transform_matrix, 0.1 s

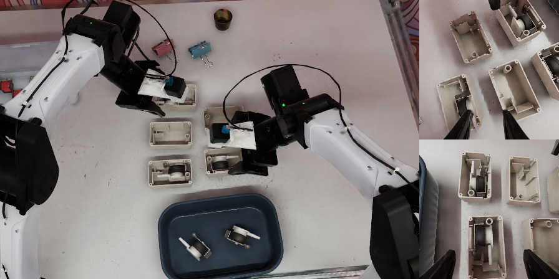R 306 -79 85, -1 60 -80, 99 9 6, 78. L 406 69 96, -12 -55 -83, -94 33 -9, 34. Camera 10 -15 878, 38 -2 -93, 1 -100 2
right matrix: -0.108 0.994 -0.007 0.306 0.796 0.091 0.599 -0.079 0.596 0.059 -0.801 0.085; gripper: 0.078
left matrix: -0.320 -0.940 -0.118 0.406 -0.767 0.331 -0.549 0.069 0.555 -0.085 -0.827 0.096; gripper: 0.034

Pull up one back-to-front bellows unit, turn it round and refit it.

right matrix: -0.075 0.995 -0.063 0.295 0.788 0.097 0.608 -0.066 0.611 -0.004 -0.792 0.086
left matrix: -0.328 -0.907 -0.265 0.383 -0.716 0.421 -0.556 0.061 0.616 0.008 -0.787 0.099; gripper: 0.033
